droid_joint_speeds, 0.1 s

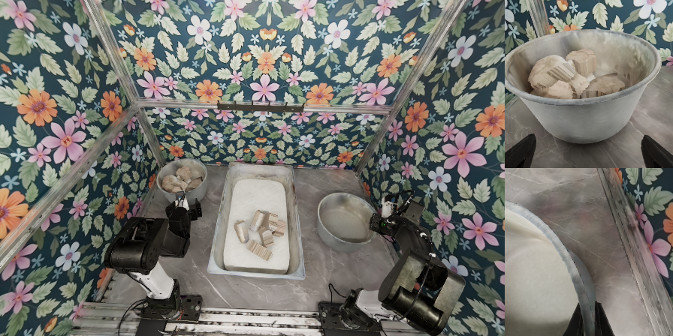R joints -35 78 48 -24 -16 -13, 309 -465 122, 60 -9 -79, -25 -96 -8, 8. L joints 0 94 16 64 -16 -1, 376 344 105, 93 25 -26, 24 -97 -5, 92. Camera -118 34 865, 69 2 -72, 4 -100 1

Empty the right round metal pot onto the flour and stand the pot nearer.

[0.00, 0.01, 0.02, -0.03, 0.01, -0.02, 1.00, 0.00, 0.00, 0.00, 0.00, 0.00, 0.00, 0.00]
